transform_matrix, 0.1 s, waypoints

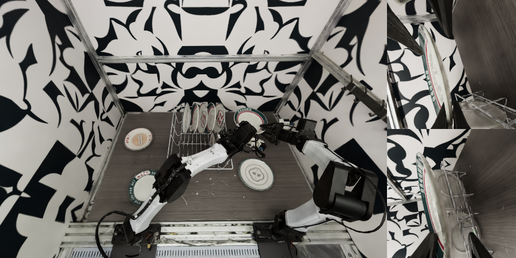R 429 -306 197, 66 64 -39, -26 -29 -92, 41. L 420 -207 202, 78 -47 -40, -29 29 -91, 5. Camera -53 68 803, 63 -1 -78, -1 -100 1
right matrix: 0.703 -0.260 0.661 0.429 -0.710 -0.286 0.643 -0.306 0.022 -0.922 -0.386 0.197; gripper: 0.041
left matrix: -0.548 -0.290 0.785 0.420 -0.832 0.287 -0.475 -0.207 -0.087 -0.913 -0.399 0.202; gripper: 0.005

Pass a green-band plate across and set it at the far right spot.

right matrix: 0.705 -0.255 0.662 0.429 -0.709 -0.287 0.644 -0.306 0.025 -0.923 -0.383 0.197; gripper: 0.000
left matrix: -0.548 -0.296 0.783 0.420 -0.833 0.280 -0.477 -0.207 -0.078 -0.913 -0.399 0.202; gripper: 0.000
